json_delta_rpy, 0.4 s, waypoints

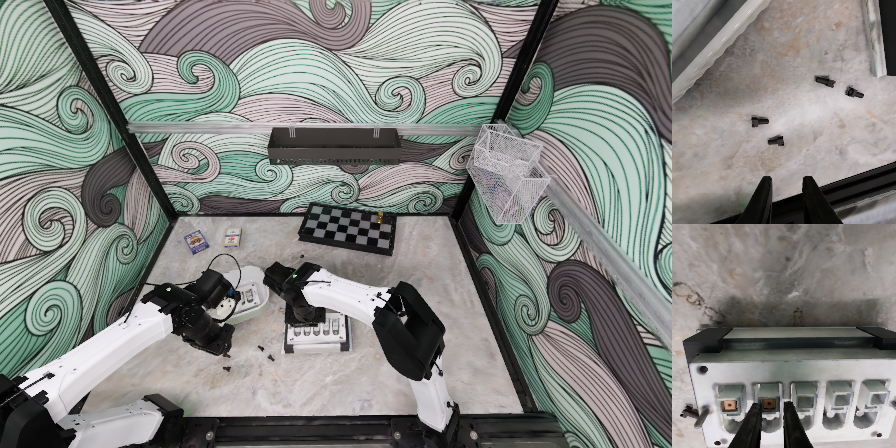R 252 4 83, 16 0 -99, 3 -100 1, 15. L 172 209 107, 6 -11 -99, -32 -94 9, 22. Camera -123 -65 854, 69 -1 -72, 0 -100 1

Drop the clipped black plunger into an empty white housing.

{"right": {"position": {"x": 0.0, "y": -5.0, "z": 20.0}, "rotation": {"roll": 0.8, "pitch": 0.0, "yaw": -0.3}}, "left": {"position": {"x": -10.0, "y": 4.0, "z": -10.0}, "rotation": {"roll": -5.7, "pitch": -6.3, "yaw": -21.9}}}
